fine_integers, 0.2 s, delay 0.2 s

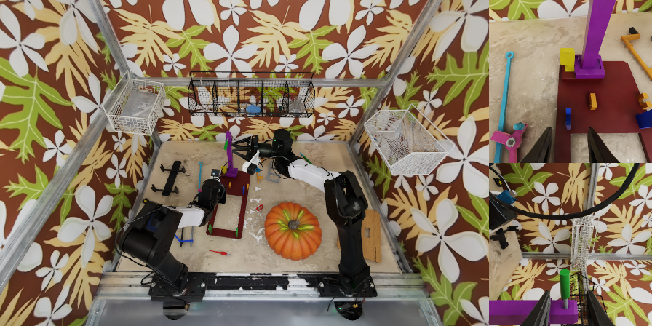R 437 103 288, 11 99 2, -2 -2 100, 35. L 383 185 78, 82 -12 -56, -14 -99 1, 35. Camera -118 66 881, 63 0 -78, 0 -100 0
43701,10278,28832,1091,21369,21735,3528,38305,18465,7776,27066,-1846,14403,3535

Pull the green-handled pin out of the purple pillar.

43920,12020,28525,1132,21435,21685,3602,38315,18488,7785,27073,-1834,14417,3580
